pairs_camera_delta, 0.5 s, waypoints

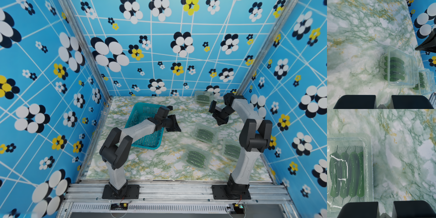R 392 109 934, -30 54 79, 41 -67 61, 0. L 106 142 870, 75 13 65, 66 -24 -71, 0. Camera 875, -1 -64 -77

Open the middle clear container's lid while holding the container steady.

R: position x=-15 y=+24 z=+21 rotation rx=+1.9 ry=+1.4 rz=-1.6
